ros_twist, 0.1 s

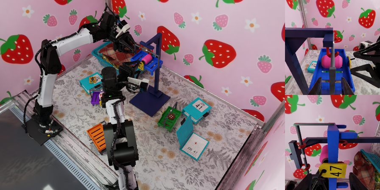R 383 -18 334, 100 2 -1, -1 0 -100, 59. L 446 59 363, 4 -99 -11, -100 -4 0, 31. Camera -173 -534 1025, 49 43 -76, 65 -76 -1

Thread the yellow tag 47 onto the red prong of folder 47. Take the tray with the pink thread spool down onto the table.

right_twist: {linear: {x: 0.030, y: -0.002, z: -0.002}, angular: {x: 0.00, y: 0.00, z: 0.00}}
right_gripper: {position: 0.060}
left_twist: {linear: {x: 0.000, y: 0.000, z: 0.000}, angular: {x: 0.00, y: 0.00, z: 0.00}}
left_gripper: {position: 0.030}
